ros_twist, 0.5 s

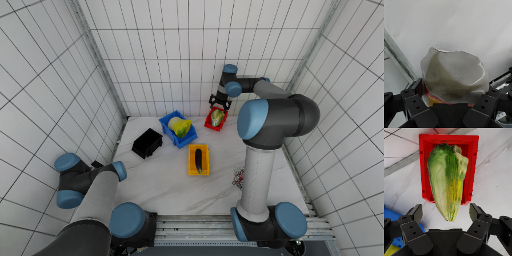R 655 -110 168, -4 13 -99, -41 -91 -10, 74. L 148 503 78, -6 -10 -99, -49 -86 11, 77. Camera -133 56 898, 65 0 -76, 0 -100 -1

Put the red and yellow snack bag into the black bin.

right_twist: {linear: {x: 0.000, y: 0.000, z: 0.000}, angular: {x: 0.00, y: 0.00, z: 0.00}}
right_gripper: {position: 0.074}
left_twist: {linear: {x: 0.000, y: 0.000, z: -0.001}, angular: {x: 0.00, y: 0.00, z: 0.00}}
left_gripper: {position: 0.077}
